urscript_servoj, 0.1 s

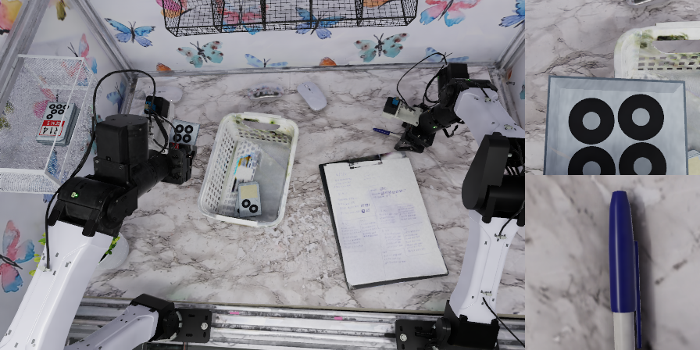R joints -4 141 114 -57 -23 -70, 498 -274 17, 14 40 -91, 92 -38 -2, 74. L joints -14 65 70 -49 -3 -3, 315 240 285, 72 -11 -69, -17 -99 -1, 57. Camera 0 -5 854, 41 12 -90, 5 -99 -11
servoj([-0.0734, 2.4567, 1.9945, -0.9913, -0.3979, -1.2258]) # right
rq_move(54) # right
servoj([-0.2433, 1.1366, 1.2267, -0.8476, -0.0558, -0.0459]) # left
rq_move(100) # left

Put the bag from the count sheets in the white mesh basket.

servoj([0.0571, 2.1502, 1.7152, -0.8052, -0.3452, -0.8457]) # right
rq_move(51) # right
servoj([0.0325, 1.1421, 1.3863, -0.9291, 0.0848, 0.0581]) # left
rq_move(131) # left
